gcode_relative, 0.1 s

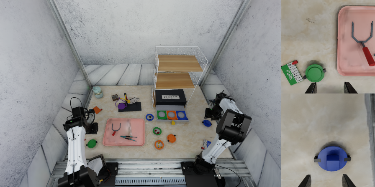R 322 -473 71, 7 -3 -100, -32 -95 1, 43. L 197 364 157, 32 -1 -95, 0 -100 1, 36. Camera -135 56 890, 66 0 -75, -1 -100 0

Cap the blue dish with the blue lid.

T1 G91 G1 X-0.7 Y0.6 Z0.9 A-0.2 B-0.2 C0.0 S42.2
T2 G91 G1 X0.0 Y0.0 Z0.0 A0.0 B0.0 C0.0 S36.0
